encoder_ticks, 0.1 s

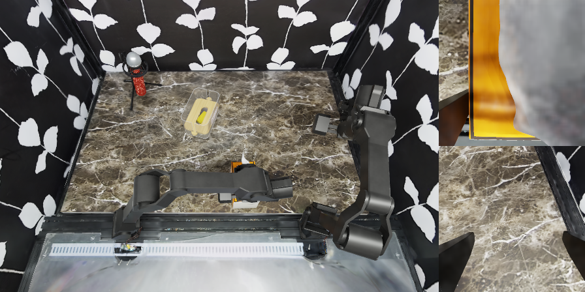R joints -17 66 65 -59 0 0, 266 -386 199, 48 -14 -87, -29 -96 0, 86. L joints -82 119 97 -66 -18 -84, 106 -91 74, 31 1 -95, 3 -100 0, 85. Camera -152 -13 859, 49 1 -87, 0 -100 -1
1853,2798,2784,1378,2045,2043,86,1113,3405,3156,1292,1846,1094,85

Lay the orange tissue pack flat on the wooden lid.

1853,2798,2784,1378,2045,2043,86,1114,3406,3144,1305,1844,1096,86
